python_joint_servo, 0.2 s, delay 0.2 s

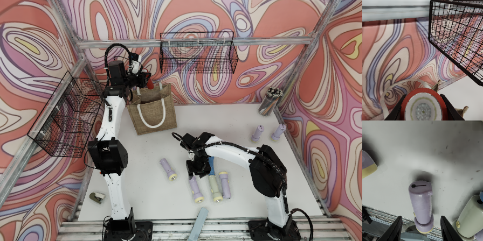R joints 49 119 92 -67 -16 37, 213 14 69, -25 15 -96, 18 -96 -19, 52. L joints 2 125 133 -25 27 7, 625 250 364, 86 -43 -27, -44 -90 2, 45. Camera -94 65 882, 63 1 -78, -1 -100 -2
right.servo_j([0.859, 2.069, 1.607, -1.161, -0.287, 0.643])
right.gripper.move(0.052)
left.servo_j([0.037, 2.189, 2.324, -0.439, 0.478, 0.124])
left.gripper.move(0.045)

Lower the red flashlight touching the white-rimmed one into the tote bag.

right.servo_j([0.863, 2.072, 1.619, -1.199, -0.296, 0.647])
left.servo_j([0.039, 2.167, 2.320, -0.432, 0.469, 0.130])
left.gripper.move(0.000)
